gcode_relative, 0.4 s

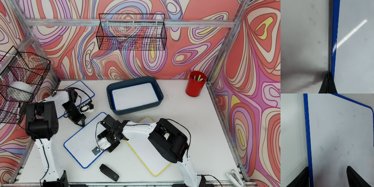R 225 151 28, -3 59 -80, 63 63 44, 64. L 352 295 13, -19 -22 -96, -63 -72 30, 0. Camera -140 -53 883, 65 0 -76, 0 -100 0

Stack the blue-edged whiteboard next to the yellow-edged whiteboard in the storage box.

T1 G91 G1 X0.4 Y-0.7 Z3.0 A10.4 B-9.6 C2.2 S63.9
T2 G91 G1 X0.2 Y0.3 Z-0.1 A0.0 B0.4 C0.0 S0.0
